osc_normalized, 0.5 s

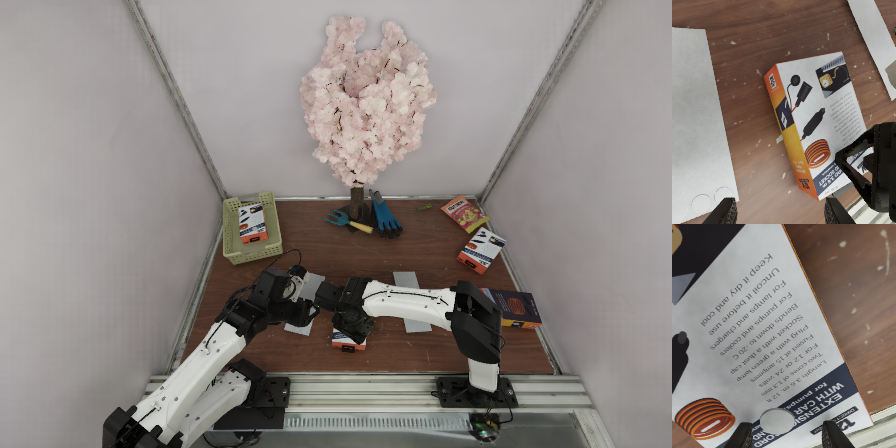R 144 29 68, 0 0 -100, -57 -82 0, 41. L 186 151 143, 35 -53 -77, -41 -83 38, 50. Camera -120 59 887, 64 2 -77, 0 -100 -2

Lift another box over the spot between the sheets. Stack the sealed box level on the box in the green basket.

[0.269, -0.132, 0.073, 0.045, -0.120, -0.019, -0.30, -0.165, -0.152, -0.050, 0.235, 0.214, 0.152, -0.31]
